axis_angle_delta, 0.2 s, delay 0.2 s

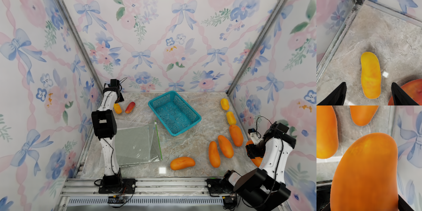R 130 -463 157, 5 -23 -97, 3 -97 23, 68. L 558 412 113, 43 32 -84, 48 -87 -9, 69. Camera -113 73 882, 63 0 -78, 0 -100 0

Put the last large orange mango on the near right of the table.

right position: -0.1 -1.1 -3.2; rotation: -0.55 -0.82 0.13 3.7; gripper: 6.4
left position: 0.0 0.0 0.0; rotation: 0.16 0.97 0.19 0.1; gripper: 7.0
